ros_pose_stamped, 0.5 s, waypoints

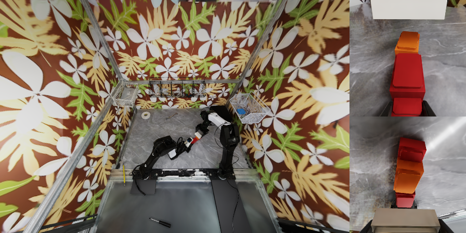R 320 -161 96, -25 32 -91, -77 -64 -1, 63. L 268 -92 17, 59 -75 -32, -79 -62 0, 31. Camera -138 52 922, 64 2 -77, 0 -100 -2
right_pose: {position: {x: 0.3198, y: -0.1612, z: 0.0959}, orientation: {x: -0.887, y: 0.413, z: 0.186, w: 0.095}}
right_gripper: {position: 0.0634}
left_pose: {position: {x: 0.2677, y: -0.0921, z: 0.0174}, orientation: {x: 0.730, y: -0.355, z: 0.525, w: 0.255}}
left_gripper: {position: 0.0311}

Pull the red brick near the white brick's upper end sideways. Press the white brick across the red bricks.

right_pose: {position: {x: 0.3181, y: -0.1585, z: 0.0916}, orientation: {x: -0.883, y: 0.418, z: 0.191, w: 0.093}}
right_gripper: {position: 0.0231}
left_gripper: {position: 0.0000}
